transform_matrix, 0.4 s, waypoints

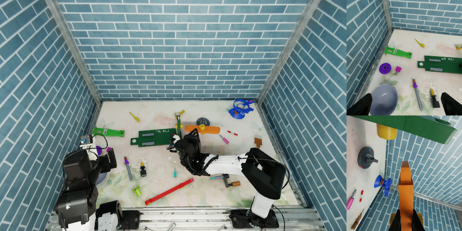R 359 -61 186, 94 -30 -13, 22 26 94, 14. L 187 342 296, 84 16 -52, 19 -98 1, 95. Camera -126 62 903, 64 -1 -77, -1 -100 1
right matrix: 0.252 0.216 0.943 0.359 0.917 0.256 -0.304 -0.061 -0.308 0.942 -0.134 0.186; gripper: 0.014
left matrix: 0.505 0.193 0.841 0.187 0.106 -0.981 0.161 0.342 0.857 0.008 -0.516 0.296; gripper: 0.095

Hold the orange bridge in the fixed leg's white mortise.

right matrix: 0.323 0.162 0.932 0.357 0.918 0.184 -0.351 -0.068 -0.229 0.969 -0.089 0.199; gripper: 0.000
left matrix: 0.506 0.192 0.841 0.187 0.106 -0.981 0.161 0.342 0.856 0.008 -0.516 0.296
